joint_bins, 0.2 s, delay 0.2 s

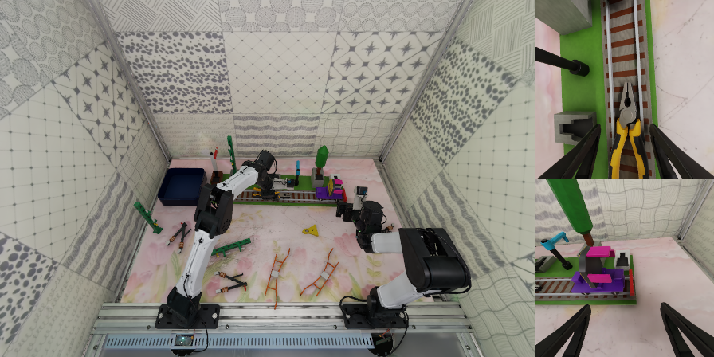R joints 1 89 23 43 -1 2, 394 -297 97, 92 2 -39, 0 -100 -5, 92. L joints -27 141 121 -46 18 68, 482 2 46, 18 -46 -87, -97 8 -24, 64. Camera -135 44 878, 64 0 -76, 0 -100 0

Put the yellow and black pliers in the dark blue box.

128 128 128 128 128 128 255 128 128 127 129 127 128 179
